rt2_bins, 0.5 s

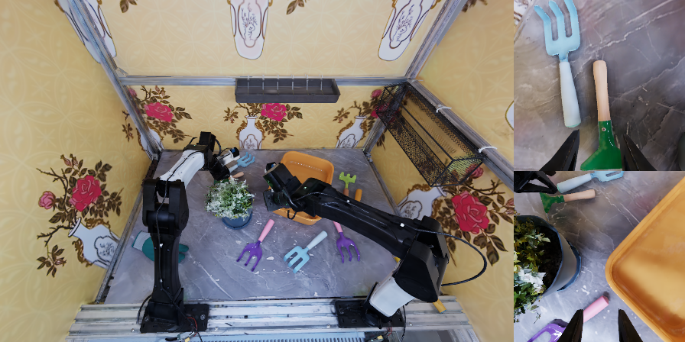R 332 -9 179, 53 24 -82, 35 -94 -5, 31. L 524 184 88, 34 -34 -88, -83 -55 -11, 36. Camera -60 56 796, 64 -2 -77, -2 -100 0

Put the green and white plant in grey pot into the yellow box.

0 141 147 125 129 122 166 168 128 128 128 128 128 128 150
